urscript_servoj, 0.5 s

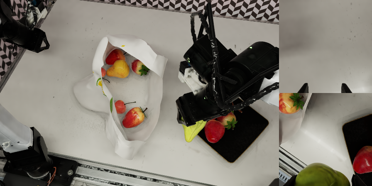R joints 50 77 67 -65 -6 17, 164 -83 155, 8 24 -97, 54 -82 -16, 64. L joints 25 88 65 -42 16 31, 347 414 125, 48 -9 -87, -18 -98 0, 39. Camera -129 -12 690, 53 11 -84, 20 -98 -1
servoj([0.8755, 1.3516, 1.1699, -1.1387, -0.1017, 0.3028]) # right
rq_move(78) # right
servoj([0.4415, 1.5418, 1.1406, -0.7293, 0.2785, 0.5493]) # left
rq_move(146) # left

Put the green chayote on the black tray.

servoj([0.6829, 1.1980, 1.0019, -1.2030, -0.1523, 0.0264]) # right
rq_move(95) # right
rq_move(144) # left
